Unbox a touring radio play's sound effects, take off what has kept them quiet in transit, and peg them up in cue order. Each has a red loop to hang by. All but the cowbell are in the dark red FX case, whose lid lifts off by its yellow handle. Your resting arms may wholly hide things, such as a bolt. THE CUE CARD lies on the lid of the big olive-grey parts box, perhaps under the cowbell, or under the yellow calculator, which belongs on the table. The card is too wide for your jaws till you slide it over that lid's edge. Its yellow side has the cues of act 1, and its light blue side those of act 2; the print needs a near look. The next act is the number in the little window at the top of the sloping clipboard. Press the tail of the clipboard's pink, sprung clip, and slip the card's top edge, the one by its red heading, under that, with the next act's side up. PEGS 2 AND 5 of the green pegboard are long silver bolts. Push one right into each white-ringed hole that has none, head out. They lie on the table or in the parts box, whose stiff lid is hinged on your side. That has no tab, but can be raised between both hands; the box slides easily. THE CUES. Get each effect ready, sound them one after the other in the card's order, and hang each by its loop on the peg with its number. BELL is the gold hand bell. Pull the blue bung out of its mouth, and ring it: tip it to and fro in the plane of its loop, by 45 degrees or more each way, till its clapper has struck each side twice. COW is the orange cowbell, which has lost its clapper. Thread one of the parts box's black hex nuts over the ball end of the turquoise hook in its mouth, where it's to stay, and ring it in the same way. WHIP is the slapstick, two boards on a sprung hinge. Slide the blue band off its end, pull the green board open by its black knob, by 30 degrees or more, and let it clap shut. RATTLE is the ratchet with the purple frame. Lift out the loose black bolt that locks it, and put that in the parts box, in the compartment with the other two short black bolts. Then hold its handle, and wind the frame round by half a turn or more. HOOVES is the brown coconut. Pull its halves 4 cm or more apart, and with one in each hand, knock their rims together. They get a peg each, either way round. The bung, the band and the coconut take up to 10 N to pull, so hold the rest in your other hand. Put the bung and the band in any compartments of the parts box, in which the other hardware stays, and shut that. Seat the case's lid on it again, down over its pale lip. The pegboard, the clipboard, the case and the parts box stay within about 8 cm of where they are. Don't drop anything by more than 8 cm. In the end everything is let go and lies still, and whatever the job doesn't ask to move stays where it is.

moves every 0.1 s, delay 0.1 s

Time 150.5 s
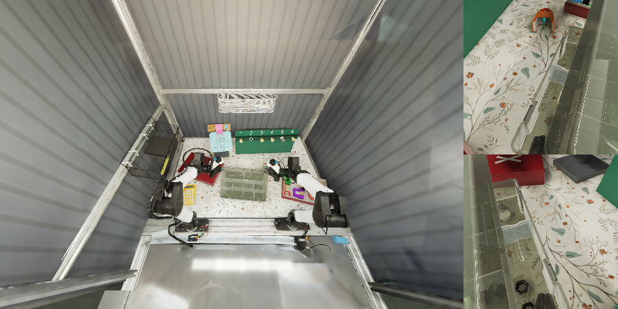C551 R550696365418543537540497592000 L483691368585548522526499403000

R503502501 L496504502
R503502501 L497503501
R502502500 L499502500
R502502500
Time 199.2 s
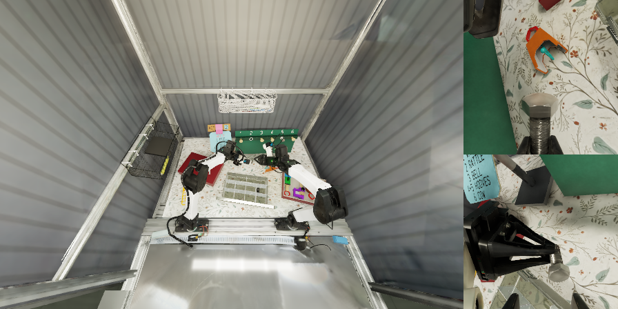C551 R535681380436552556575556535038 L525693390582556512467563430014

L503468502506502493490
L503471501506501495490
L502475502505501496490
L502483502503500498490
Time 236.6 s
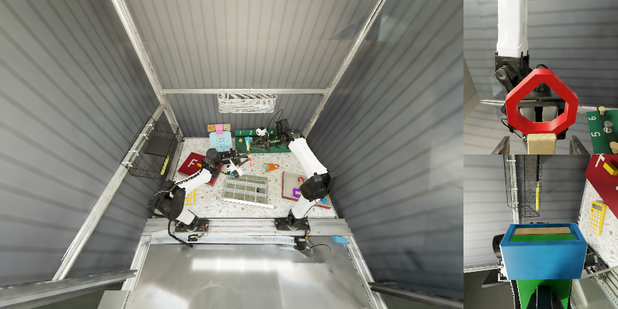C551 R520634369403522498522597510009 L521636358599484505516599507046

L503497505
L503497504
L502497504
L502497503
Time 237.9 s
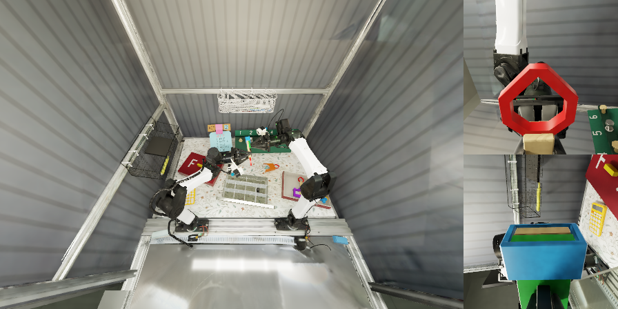C551 R521634370402522498522597510009 L522636359599484506516598508018

L500498497
L499498498
L499498498
L499498498
L500498498
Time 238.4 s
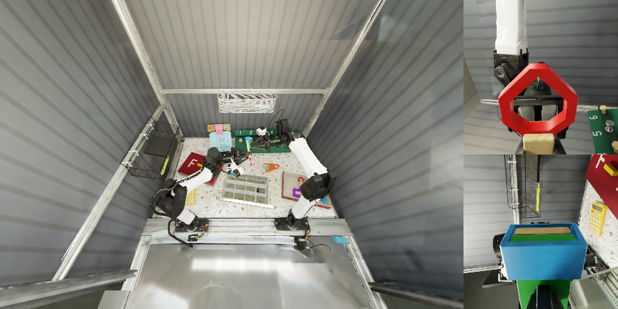C551 R521634370402522498522597510009 L522636359599484505516598508018

L499498498
L499498498
L499498499
L500498498
L500498498
R500501500501500500540 L499498498
R500500500501500500540 L499498499
R500500500500500500540
R500500500500500501528
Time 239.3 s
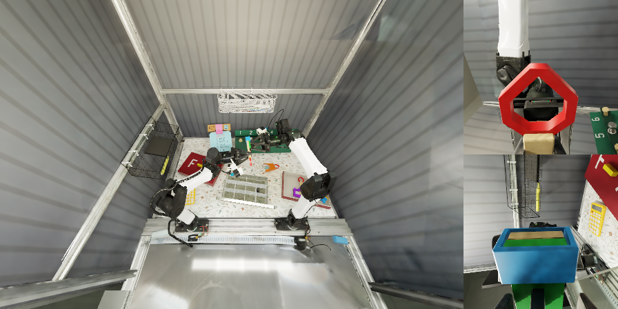C551 R521634370402522498522597510050 L522635358598483504517598509018

R500500500500500501521 L500501502
R500500500500500500508 L500501502
L500501502
R500498499 L500501502
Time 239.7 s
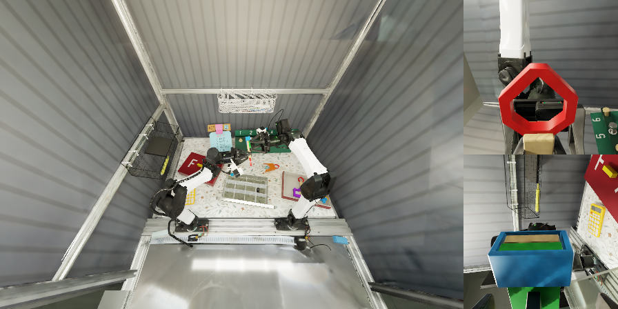C551 R521635370402522499522597511074 L522635358598483504517598509018

R500498499 L500501502
R500498499 L500501502
R500498499
R496498505
R492498511
R490499515
R488505518
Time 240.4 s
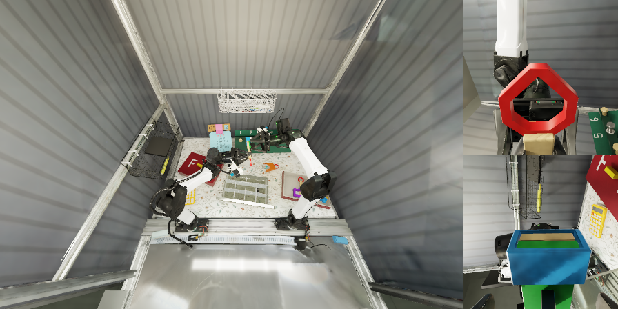C551 R520632370402521499521597512074 L522635359599484504516598508018

R490510516
R492509515
R492506514
R491505515
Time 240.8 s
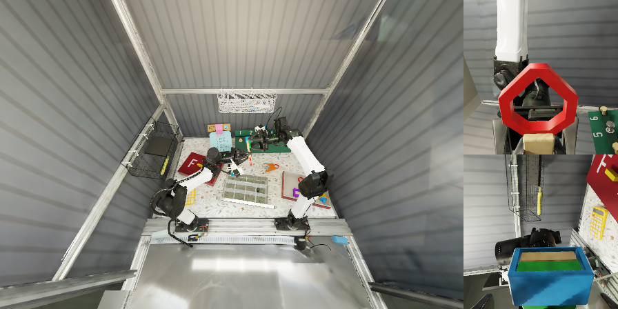C551 R518633373402522499522597510074 L522635359599484505516598508018

R490506515
R490508516
R492507514
R494507512
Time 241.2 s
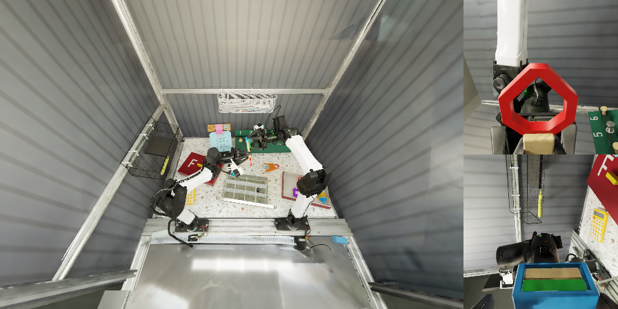C551 R517633375402522499522597511074 L522635359599484505516598508018

R495506509
R495506508
R495507508
R495507508
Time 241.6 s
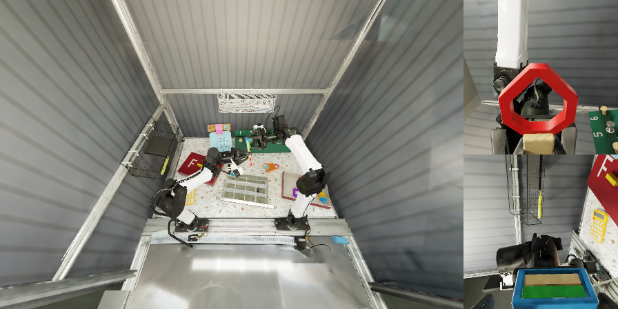C551 R516633376402522499522597511074 L522635359599484505516598508018

R496506507
R498504505500500500460
R499501502500500500460
R500499500501500501460
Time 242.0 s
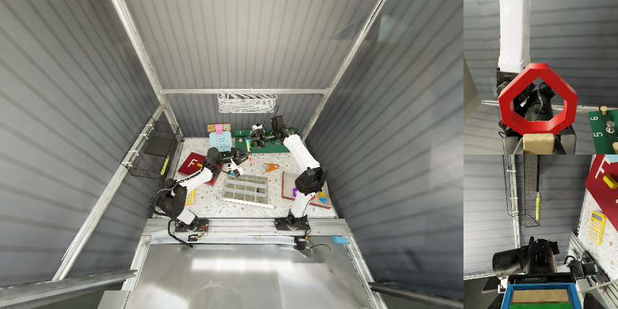C551 R515635378402522498522597510047 L522636359599484505516598508017

R500500500500500500460
R500500499500500500460
R500500499500500500460 L500499498
L500499498
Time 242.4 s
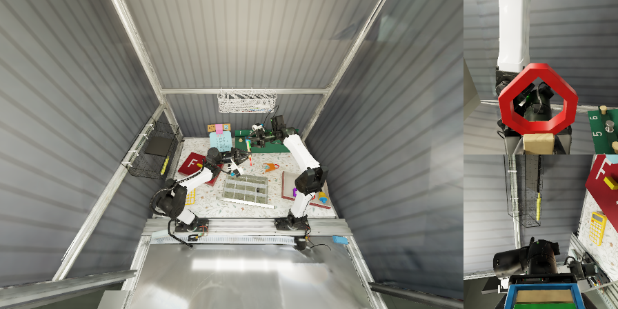C551 R515634378402522499522597511047 L522635359599484505516598508017

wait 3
R501502502497502499490 L501502495504501500490
R502503505495504499490 L502505491508503501490
R503504508493505498490 L503507487512504501490
R504506511491506497490 L504510483516506502490
R504507510489507497490 L504512484517505501490
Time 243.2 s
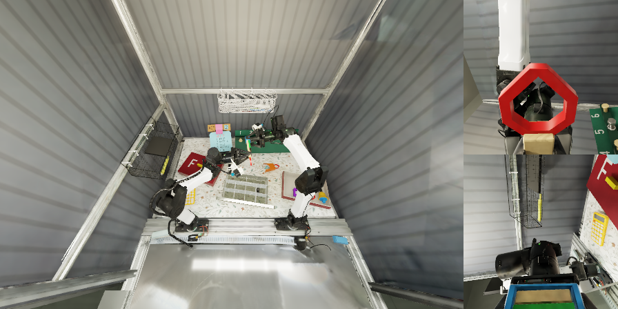C551 R515634379402521499521597509047 L522635360598483506516598510017

R504507508486507496490 L504514484519505502490
R503508507491505496490 L504508482511507501490
R504509506497504496490 L503503481502510502490
R504510506503503496490 L502497480495511501490
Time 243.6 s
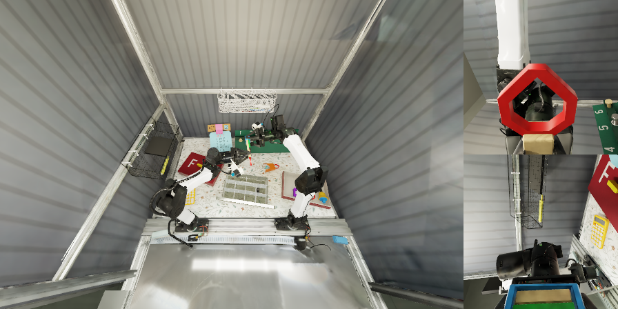C551 R514633379402521499520597512047 L522635360598483508516598514017

R504509506510501497490 L501492480489512501490
R504508506516500497490 L500488481485513501490
R504507507520499498490 L500485483482513501490
R504507508514501498490 L501490484491511501490
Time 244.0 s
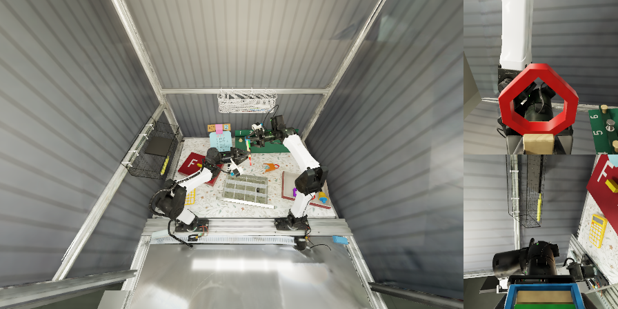C551 R515634378402521499521597512047 L522635359598483506517598506017

R503506510509502498490 L502496485499508501490
R503506512505504497490 L503501487506506501490
R503506512499505497490 L504506487512504501490
R505509521503508495490 L505505474513511502490
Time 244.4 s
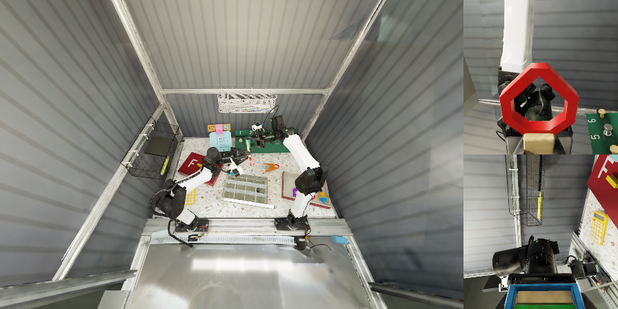C551 R515634378402521498521597511047 L522634358599483504516599505017

R507513530507511493490 L505504462512517502490
R507513530508511493490 L505503461510518502490
R509515536510513492490 L505503452511522503490
R511517541511515491490 L505502444512526503490
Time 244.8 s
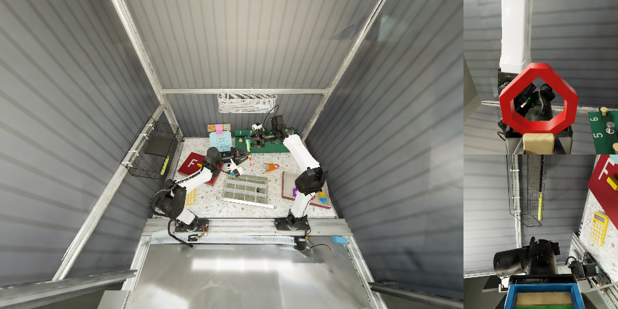C551 R516634380402521501521597514047 L522635357599484502515598508017

R510519539510514491490 L504501443512527503490
R510519539510514491490 L504501442511527503490
R511521541510515490490 L503501439512528503490
R511522541509515490490 L503501437513529503490
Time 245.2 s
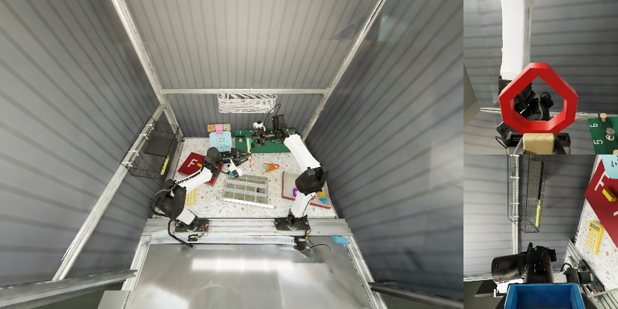C551 R516634383403522505523596518047 L522635355599485497515599508017

R511522539507514490490 L503501438513528503490
R509513526505509494490 L497505466508517502490
R508505519506506496490 L496511485503509503490
R508499516507505498490 L499514490500507504490
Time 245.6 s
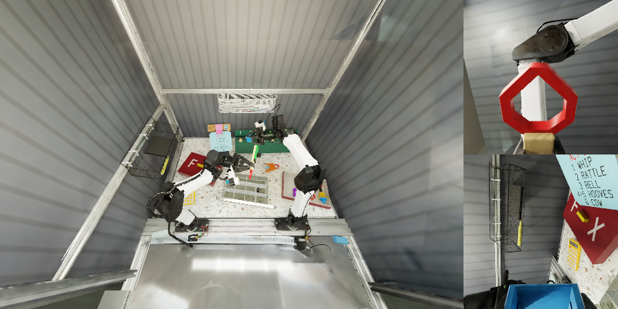C551 R517641391406531516533593518047 L523632338595487470520596519017

R508498515507504498490 L500515493498506505490
R507498513505503499490 L501514496497504505490
R506498510504503499490 L501514498496503505490
R505498508504502500490 L501513500496502504490
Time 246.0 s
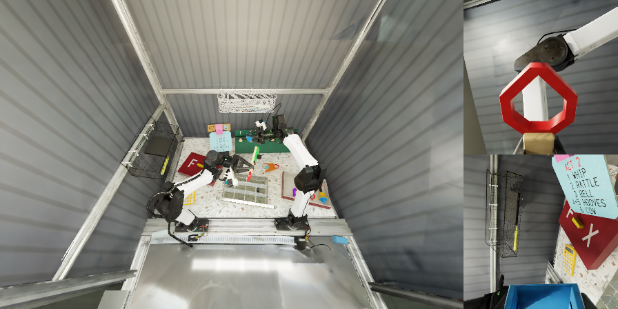C551 R518642393407531519535592519047 L523632336594488467520596520017

R505498508504502500490 L502513501496501504490
R505498507503501500490 L502512501496501504490
R505499505 L502513501495501504490
R503500504 L502513502495501504490
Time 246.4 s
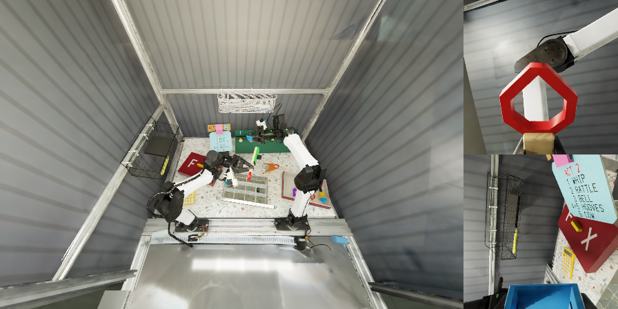C551 R519641395407531521535591521047 L523632336593488466520596521017

L502512502495501504490
L502510502496500503490
L502507503497500502490
L502505503
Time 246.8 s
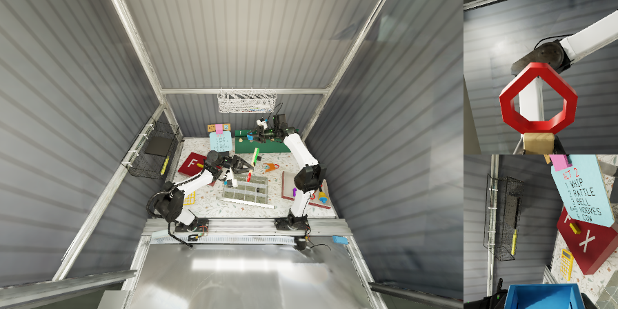C551 R519641395407531522535591522047 L523634336593490466517597518017

L501503502
L501502502
L501502502
L501501501
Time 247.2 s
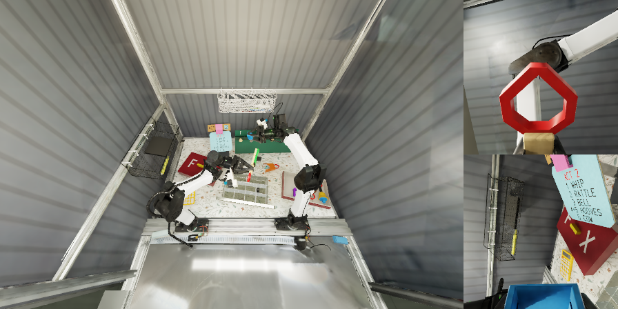C551 R519641395407531522535591522047 L523635336593490466517597517017

hold
hold
hold
R497510493497501494490 L486503505496495500490
R494520487496502488490 L473507509492490501490
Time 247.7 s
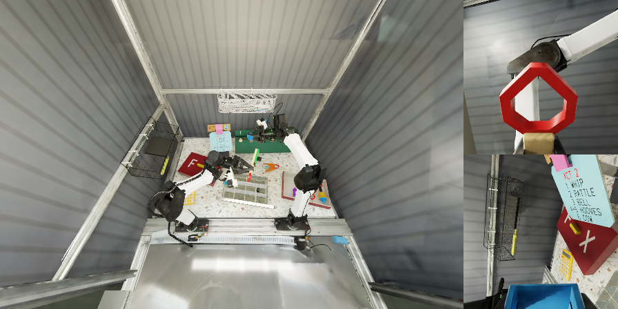C551 R519641395408531522536591522047 L523636336593490466516597516017

R495520488496502488490 L474504508494491500490
R492523485496502486490 L468495508496489498490
R492525483496503484490 L465491508496487496490
R493524483496503484490 L462496509494486497490
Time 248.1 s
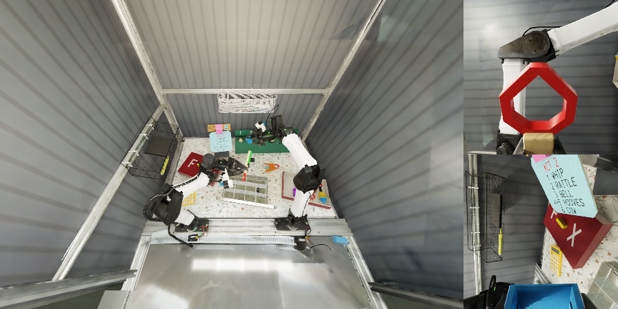C551 R518648393412542522546587517047 L515641339596491475511599507017

R494526480496503482490 L460496510493485497490
R495527479495504481490 L460496511493485498490
R496526480496504482490 L463497510494486498490
R496527478495504481490 L463498510493486498490
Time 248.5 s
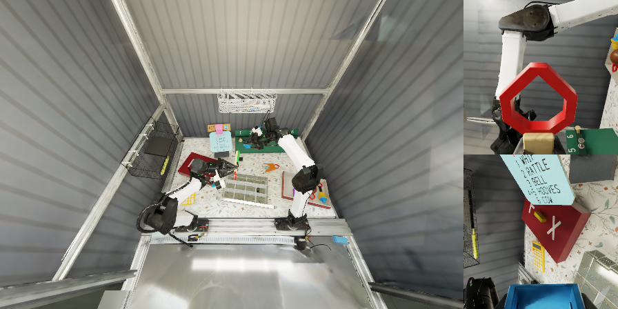C551 R515656388421557521560579512047 L502644343599490492510599498017

R497530477495504479490 L462501510492486498490
R499527479495504482490 L467500508494488499490
R499531477494505480490 L471499506495490499490
R499536476493506478490 L475498503496492499490
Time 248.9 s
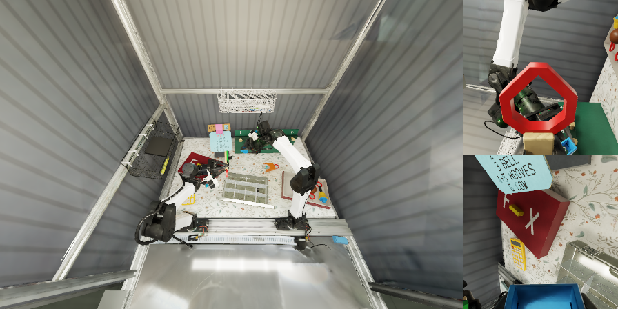C551 R512664383432571520573568509047 L491646347599489508512599489017

R498542473491507474490 L482499500477498497490
R497546472490507473490 L491497497459504495490
R498550474490508471490 L497494495444509492490
R500550476490509471490 L498494495437510491490
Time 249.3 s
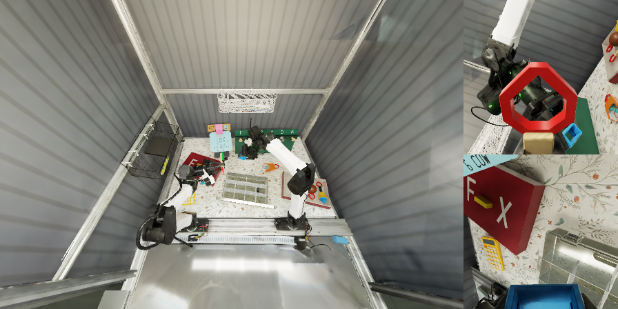C551 R509674375450585516586550504047 L486647348598490514515592464017

R500545477491509471490 L498494495432510490490
R501537478493509473490 L498494496435509491490
R504526484495508479490 L498494496451507493490
R507523485496507481490 L498494496457506494490
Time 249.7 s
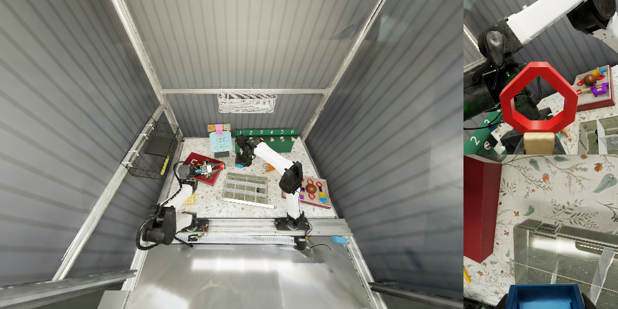C551 R506688368473596510596527498047 L486647347599489512516550415017

R508520486496507483490 L498495497461506494490
R506519486497506484490 L498495497464505495490
R505518485496505485490 L498494497469505495490
R506514488497504488490 L498495497479503497490
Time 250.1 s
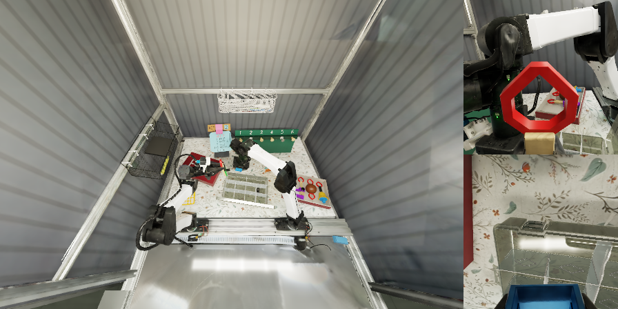C551 R506693365486599508599515494047 L486647347599489512513511401017

R507511490498504489490 L498495497480503497490
R508509490498504489490 L498495497480503497490
R506510490498503489490 L498495497478503496490
R505511489497503489490 L498495497477503496490
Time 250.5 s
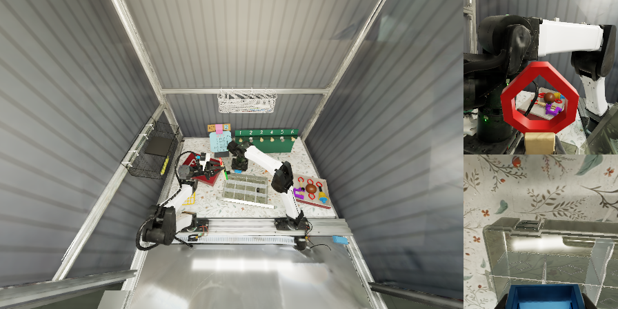C551 R505696364492599507599509492047 L486646347599488512510486402017

R506512488497503489490 L498495497477503496490
R508510489497503490490 L498495497482503497490
R509506491498503492490 L498495497490502498490
R509504492499502493490 L498495497496501499490
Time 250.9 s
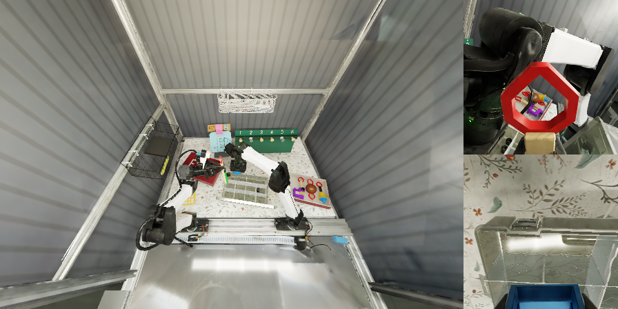C551 R504699362497600505600504491047 L486646347599488512506462408017

R508502494499502494490 L498494497
R508502494499502494490 L498495497503500500490
R508502493499502494490 L498495498504499500490
R507503494499501495490 L498494497505499500490
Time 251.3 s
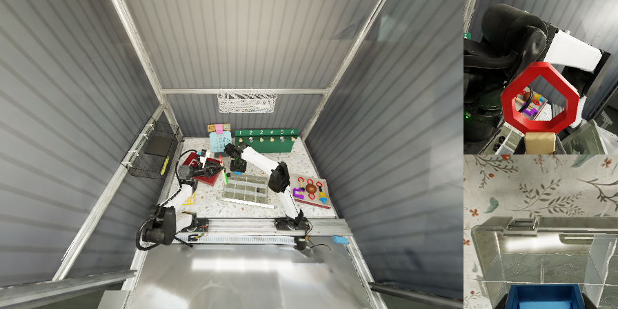C551 R505699362499600505599501489047 L486646347599488511505457410017

R505503495499501496490 L498494498505499500490
R504503497 L499495498504500500490
R503503499 L500497499503500500490
R501503499 L500498499
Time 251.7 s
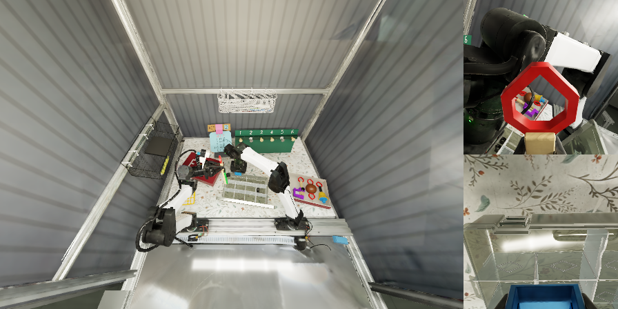C551 R506699361502600505599498489047 L485645346599487512505459409017

R501503499 L500498500
L500498500
hold
hold
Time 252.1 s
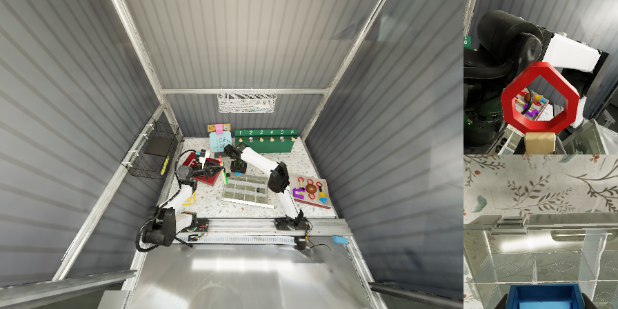C551 R507699360503600504599498488047 L485645346599487511505460408017

hold
hold
hold
R499499501
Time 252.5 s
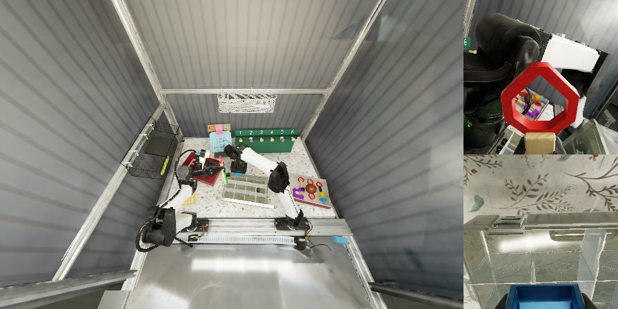C551 R507700360504600504599497488047 L485645346599487511505461408017

R499498501
R499509498
R499520495501499501490
R498528494
R494522497503499504490
R490504504506499507490
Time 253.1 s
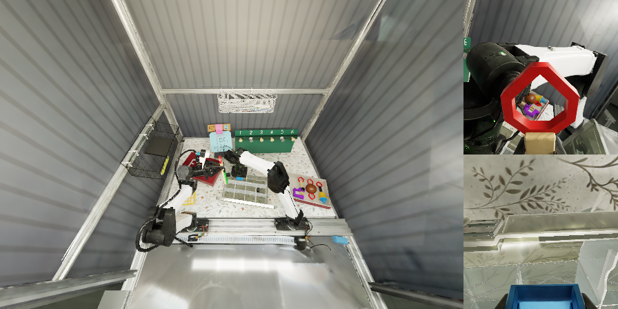C551 R509711357509600499599491490047 L485645346599487511505461408017

R490500507506500507490
R491499507506500507490
R494502505504500505490
R495500504504500505490
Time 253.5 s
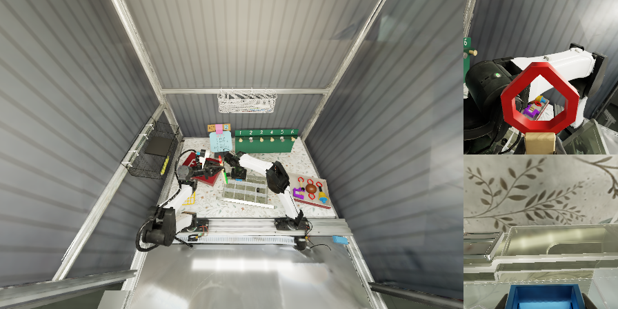C551 R508717357507600501599494490047 L485645346599487511505461408017

R495498505504500504490
R496498504503500504490
R496497503502500503490
R497498502502500503490
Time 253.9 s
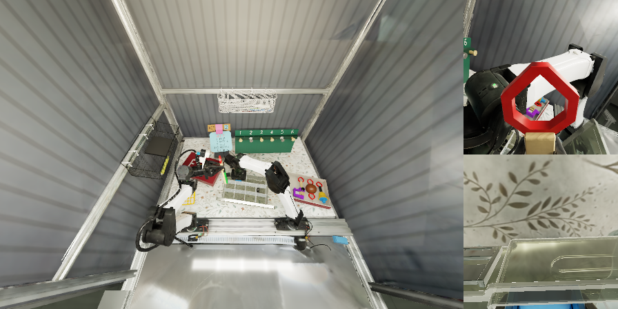C551 R508720357505600502599495490047 L485645346599487511505461408017

R498500502502500503490
R498502501
R498498501
R497494502
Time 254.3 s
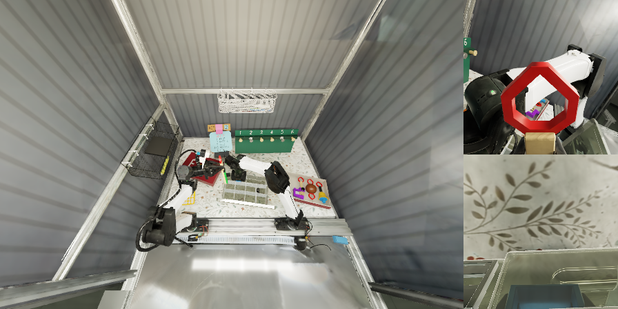C551 R508722358505600503599496490047 L485645346599487511505461408017

R498493501
R498492501
R498492501
R498492501
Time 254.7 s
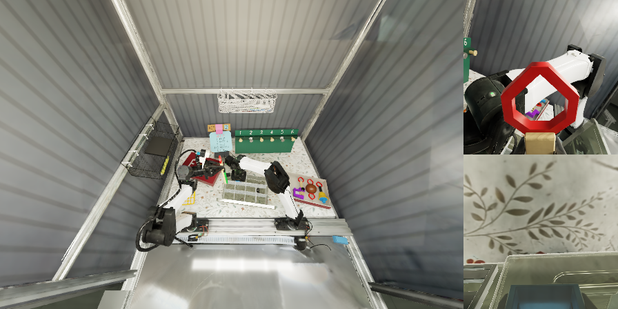C551 R508723358504600503599496490047 L485645346599487511505461408017

R498492501
R498492501
R498493501
R499495500
R499498500
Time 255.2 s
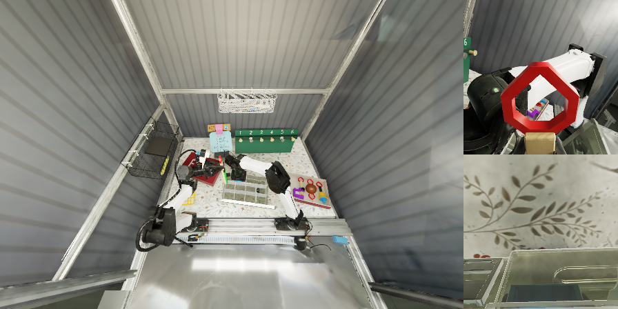C551 R507721358503600504599497490047 L485645346599487511505461408017

hold
hold
hold
R500501500500500500514
R500501500500500500512
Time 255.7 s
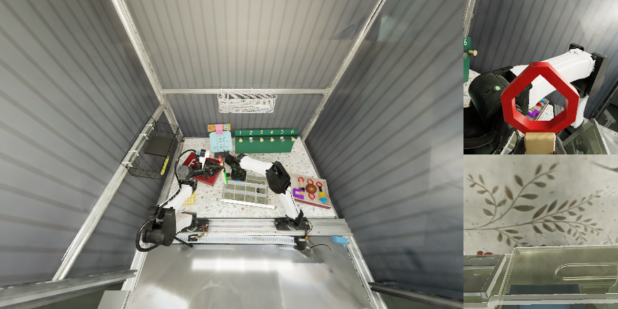C551 R507720358502600504599498490047 L485645346599487511505461408017

R500501500500500500511
hold
hold
hold
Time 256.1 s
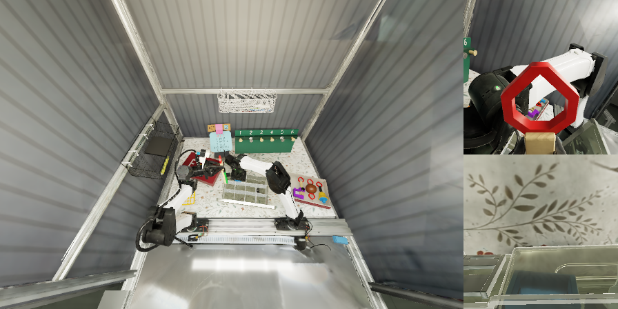C551 R507720358502600504599498490058 L485645346599487511505461408017

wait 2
R501486500
R501471500
R500455500
R499444501
R502446497501500502500
R505452493500499504500
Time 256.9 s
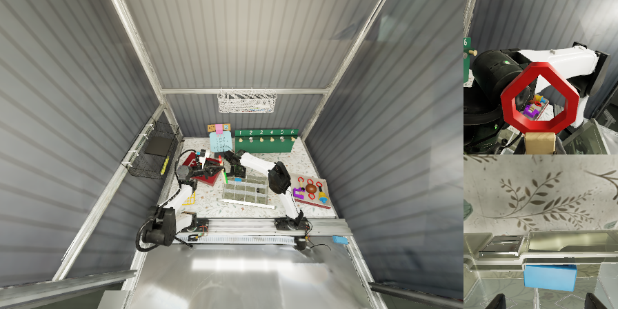C551 R505709360500600506599500490058 L485645346599487511505461408017

R506465489501498510500
R502473490504497517500
R499479491507496522500
R493481497509496526500
